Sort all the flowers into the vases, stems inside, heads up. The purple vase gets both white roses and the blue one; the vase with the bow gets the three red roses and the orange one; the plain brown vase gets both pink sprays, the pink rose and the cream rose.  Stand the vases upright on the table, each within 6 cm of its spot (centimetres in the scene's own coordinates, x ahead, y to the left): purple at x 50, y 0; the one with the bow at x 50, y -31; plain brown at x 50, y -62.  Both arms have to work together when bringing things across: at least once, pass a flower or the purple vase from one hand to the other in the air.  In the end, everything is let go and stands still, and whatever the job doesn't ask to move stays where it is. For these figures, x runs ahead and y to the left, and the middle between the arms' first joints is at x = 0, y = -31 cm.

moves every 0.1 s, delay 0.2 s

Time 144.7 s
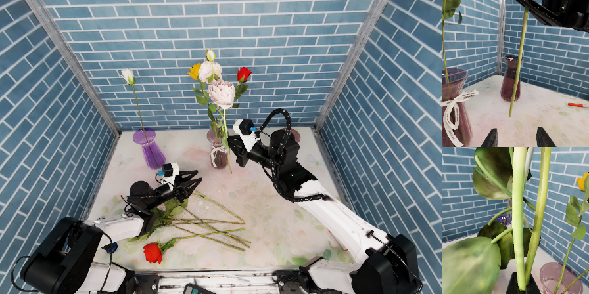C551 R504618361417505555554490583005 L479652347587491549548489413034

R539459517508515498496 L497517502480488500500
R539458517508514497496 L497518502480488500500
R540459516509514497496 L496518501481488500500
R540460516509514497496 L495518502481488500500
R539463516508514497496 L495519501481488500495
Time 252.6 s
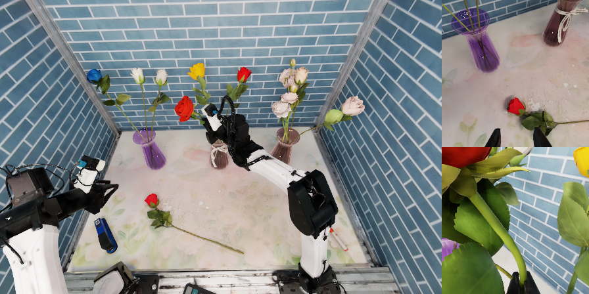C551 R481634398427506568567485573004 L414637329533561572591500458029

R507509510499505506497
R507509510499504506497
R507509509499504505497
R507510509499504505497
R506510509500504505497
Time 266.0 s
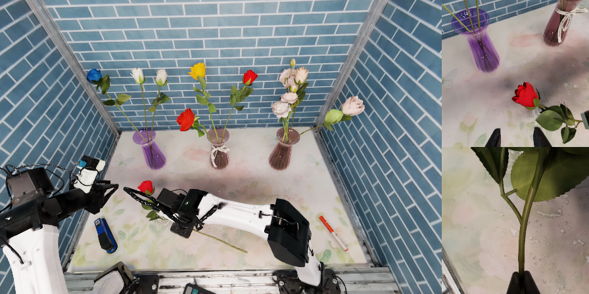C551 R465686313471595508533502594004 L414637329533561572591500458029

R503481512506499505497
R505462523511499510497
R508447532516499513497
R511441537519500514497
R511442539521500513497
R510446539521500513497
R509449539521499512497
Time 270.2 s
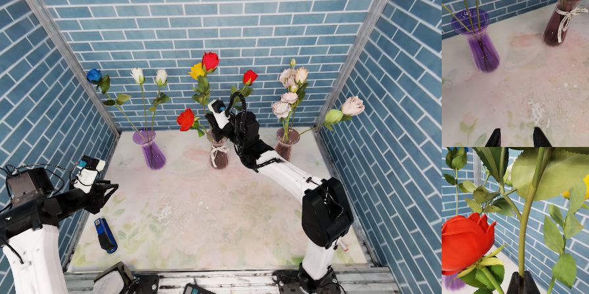C551 R487624393427501569567483572004 L414637329533561572591500458029

R503533513495501506497
R502529511495501506497
R501526510496501505497
R501524509496501504497
R500525508497501504497
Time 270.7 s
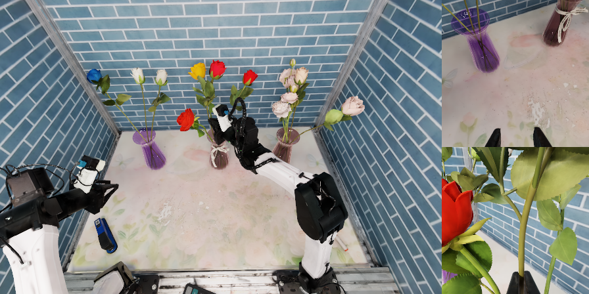C551 R489633397429503570570493571004 L414637329533561572591500458029

R501526508497501503497
R501527508497501503497
R501527508496500503497
R501524507497500502497
R500521506498500502497
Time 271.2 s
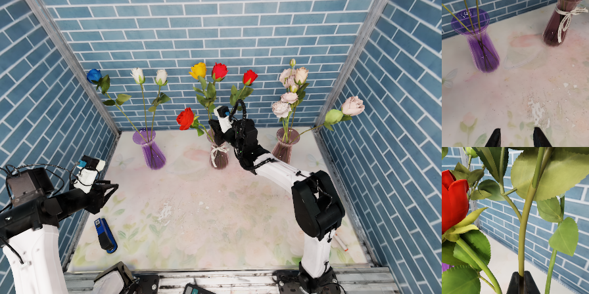C551 R489637398429503571571497571004 L414637329533561572591500458029

R500519505
R500518504
R500518504
R500518505
R500516504
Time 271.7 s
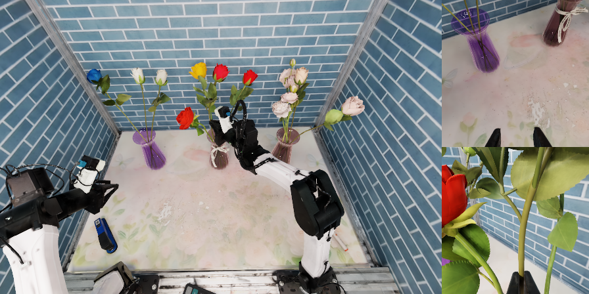C551 R489638399429503570570499571004 L414637329533561572591500458029

R500510503
hold
R500495500
R500496500
R500497500
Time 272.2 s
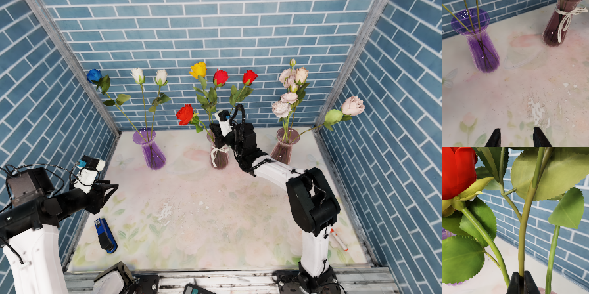C551 R489644400429504570570501571004 L414637329533561572591500458029

hold
hold
hold
R500499500500501500530
R500499500500501500530
R501499500500501500520
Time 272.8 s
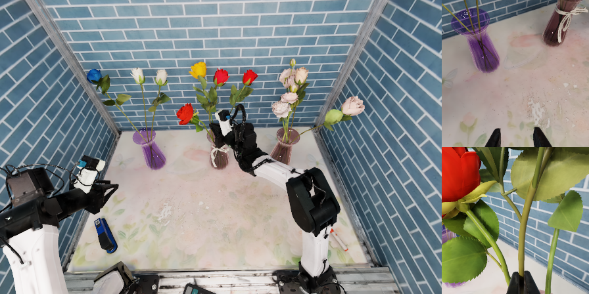C551 R489643400429503570570501571008 L414637329533561572591500458029

hold
hold
hold
hold
hold
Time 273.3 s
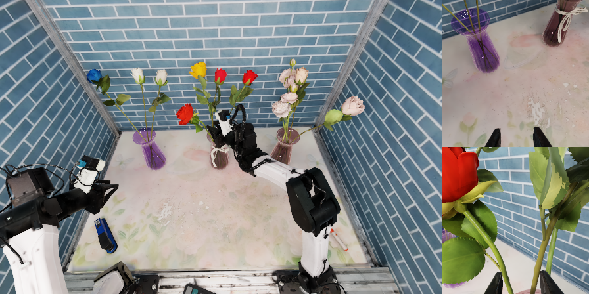C551 R489643400429503571571501571032 L414637329533561572591500458029

R505498494
R511497488
R520495477499499499500
R528486470
R531477467502499500500
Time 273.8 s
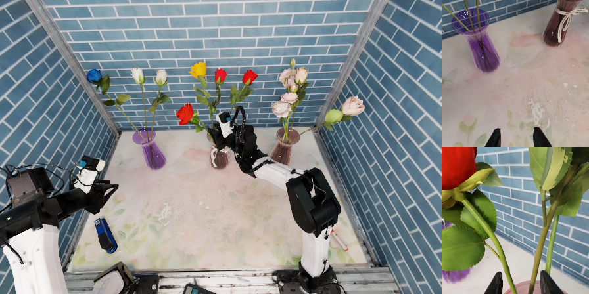C551 R490645399430505571571501570032 L414637329533561572591500458029

R531478466501499499500
R529484465498498497500
R530493465494498494500
R521500474494497494500
R521506474492497493500
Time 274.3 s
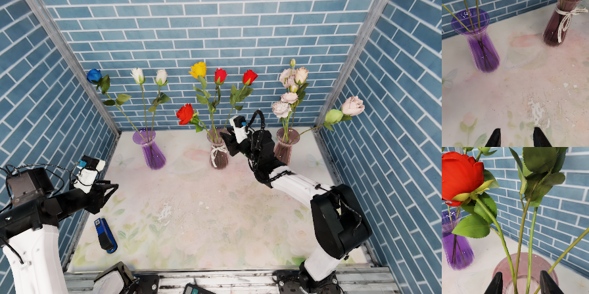C551 R503640388432506573573501568032 L414637329533561572591500458029

R523511471490497492500
R529514465488498491500
R521509472491498493500
R520508471491497493500
R522514470489497492500
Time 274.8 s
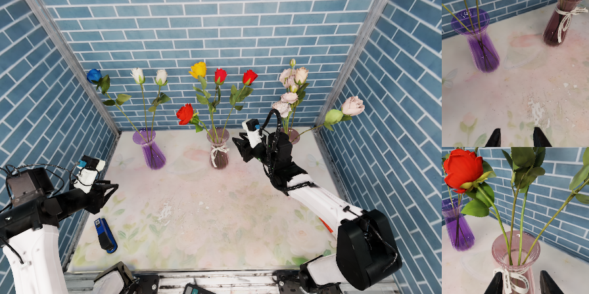C551 R516637378434515574575501566032 L414637329533561572591500458029

R529518465487498491500
R520514472489497493500
R519513470489497493500
R520517468488497493500
R528516463487498492500
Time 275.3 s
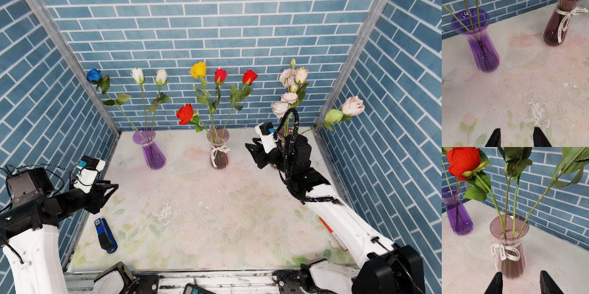C551 R526636369437524574576500565032 L414637329533561572591500458029

R519513469490497494500
R518515467489496494500
R519519466487496493500
R525518461486497493500
R516512468489496495500
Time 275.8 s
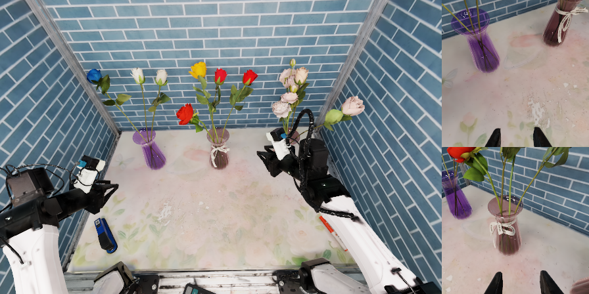C551 R537637359441535573578499563032 L414637329533561572591500458029

R514509466490496495500
R517508464489496495500
R523506460489497494500
R515502467492496496500
R509504467492495497500
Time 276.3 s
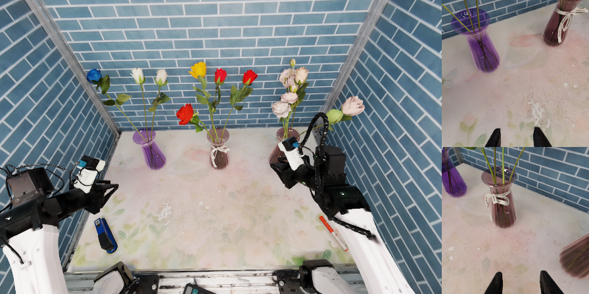C551 R548640349447547571580499560032 L414637329533561572591500458029

R507507469491495498500
R509506470491496498500
R507503472492496499500
R503502475493495499500
R500503478494495500500
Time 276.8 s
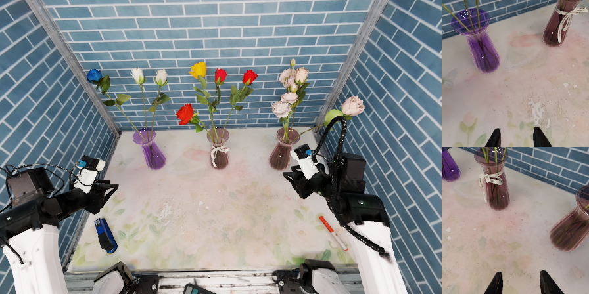C551 R557641341452554569581498558032 L414637329533561572591500458029

R498502480494495501500
R497501482495495502500
R497499483495495502500
R497499483496495502500
R497499483496495502500
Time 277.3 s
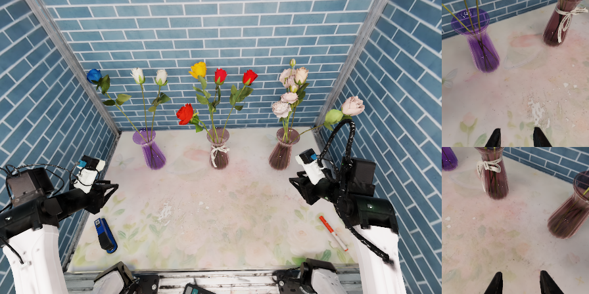C551 R560642336455559567582497558032 L414637329533561572591500458029

R495500485496495503500
R492499488497495503500
R491499491497495504500
R491498492497496504500
R491498492497496504500
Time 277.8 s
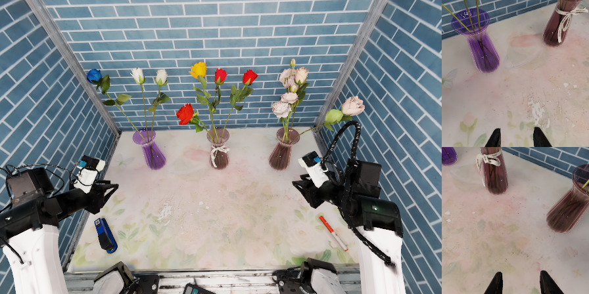C551 R562642333456561566581497558032 L414637329533561572591500458029

R491498492498496504500
R493498494498496503500
R495500496498497502500
R497500498
R498500499
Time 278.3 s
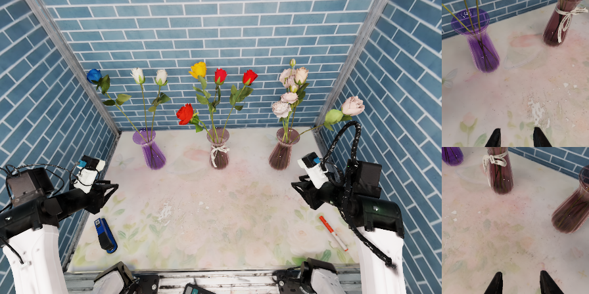C551 R560641332452560564580499560032 L414637329533561572591500458029

hold
hold
hold
hold
hold
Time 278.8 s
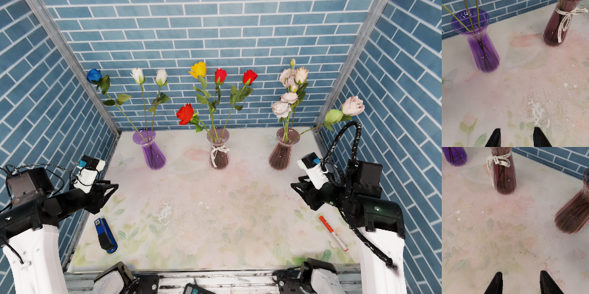C551 R560641331451560563579500561032 L414637329533561572591500458029

hold
hold
hold
hold
hold
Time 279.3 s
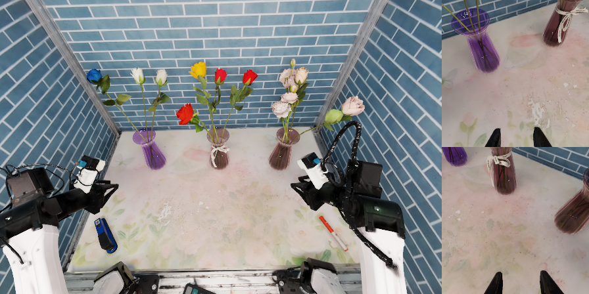C551 R560641331451560563579500561032 L414637329533561572591500458029

hold
hold
hold
hold
hold
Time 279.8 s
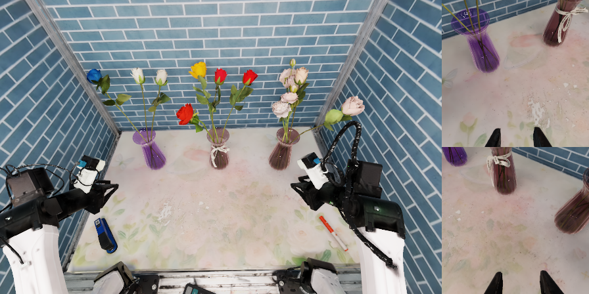C551 R560641331451560563579500561032 L414637329533561572591500458029

done
